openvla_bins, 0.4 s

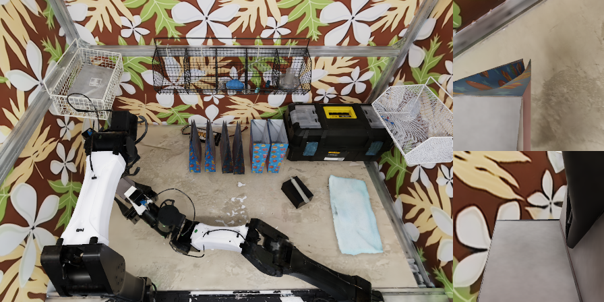R -310 122 767, -79 -59 15, 59 -68 45, 62. L -332 51 752, -49 26 83, 56 -64 53, 2. Camera 878, 0 -62 -78

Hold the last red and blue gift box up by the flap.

128 128 128 128 127 128 141 128 128 128 128 128 128 0
